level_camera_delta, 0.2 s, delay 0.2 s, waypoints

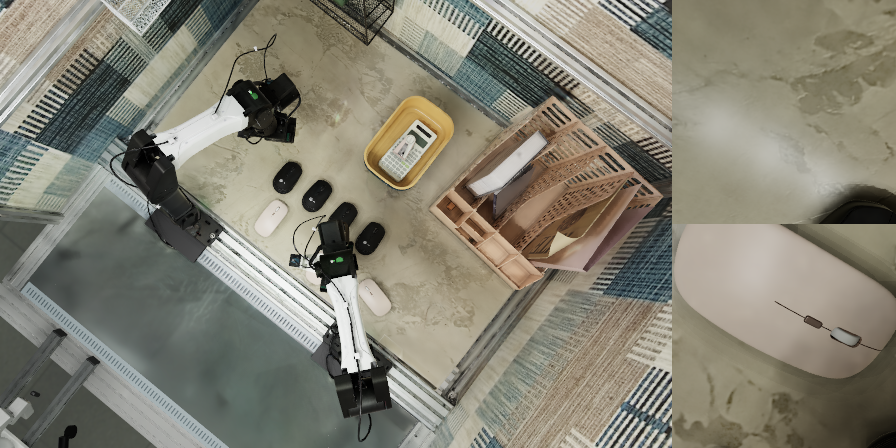R -21 1090 -50, -6 100 -6, 13 7 99, 84. L -192 1083 301, -1 100 0, 99 1 -11, 92. Camera 1187, -2 100 6, 100 2 0

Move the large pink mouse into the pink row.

R602501412502584490501 L499500500500499500501
